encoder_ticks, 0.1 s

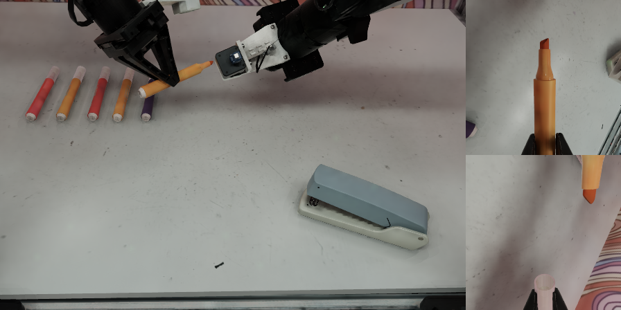R joints 32 101 58 -5 -3 -92, 383 -56 83, 55 40 -73, 61 41 68, 14. L joints -21 109 82 -58 34 22, 310 79 100, -15 -55 -82, -66 -57 50, 14. Camera -142 9 411, 70 -4 -71, -2 -100 3
2414,3197,2713,1995,2019,1004,14,1806,3293,2983,1386,2437,2295,14

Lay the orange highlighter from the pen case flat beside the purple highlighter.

2431,3195,2689,2101,1997,975,0,1806,3293,2983,1386,2437,2295,0
